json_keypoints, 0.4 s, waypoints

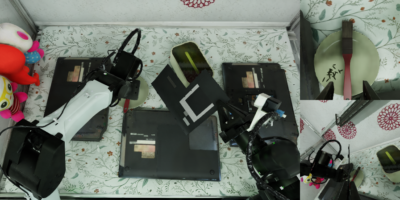R 268 -177 263, 88 47 1, 38 -70 -61, 2. L 414 85 87, 41 -10 -91, -23 -97 0, 41. Camera 54 23 821, 39 -2 -92, -5 -100 0
{"right": {"points": [161.8, -233.1, 262.5, 263.5, -169.0, 269.8, 271.7, -184.1, 256.5]}, "left": {"points": [365.0, 96.8, 195.5, 407.0, 55.5, 86.6, 420.8, 115.1, 86.5]}}

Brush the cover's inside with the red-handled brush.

{"right": {"points": [161.8, -233.1, 261.6, 263.9, -169.6, 267.5, 271.3, -183.6, 255.2]}, "left": {"points": [367.6, 96.2, 187.9, 410.2, 54.1, 79.3, 424.3, 114.9, 79.2]}}
